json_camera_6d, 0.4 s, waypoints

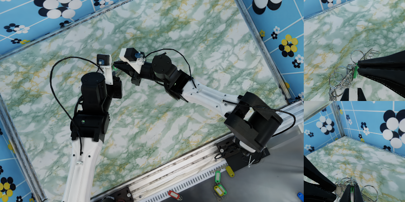R -119 -126 662, -96 -21 18, 25 -94 23, 3. L -141 -92 665, 7 -65 76, 100 9 -1, 10. Camera 815, 0 -4 -100
{"right": {"position": [-0.119, -0.126, 0.662], "rotation": [-0.118, -0.270, -0.956, 0.252, -0.939, 0.234], "gripper": 0.003}, "left": {"position": [-0.141, -0.092, 0.665], "rotation": [0.061, -0.757, -0.650, 0.996, 0.089, -0.010], "gripper": 0.010}}

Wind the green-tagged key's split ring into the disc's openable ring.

{"right": {"position": [-0.120, -0.126, 0.649], "rotation": [-0.094, -0.254, -0.963, 0.248, -0.942, 0.225], "gripper": 0.000}, "left": {"position": [-0.141, -0.092, 0.665], "rotation": [0.061, -0.757, -0.650, 0.996, 0.089, -0.010], "gripper": 0.009}}
